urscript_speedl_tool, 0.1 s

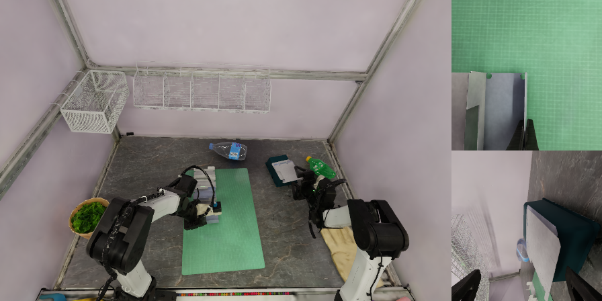R 348 791 563, -28 26 92, 8 97 -24, 92. L -39 849 373, 49 87 4, 11 -1 -99, 1. Camera 881, 4 75 66, 100 -6 0

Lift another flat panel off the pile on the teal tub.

speedl(in_tool([0.007, 0.000, -0.004, 0.00, 0.00, 0.00]), a=5) # right
rq_move(0) # right
speedl(in_tool([0.000, 0.000, 0.000, 0.00, 0.00, 0.00]), a=5) # left
rq_move(255) # left
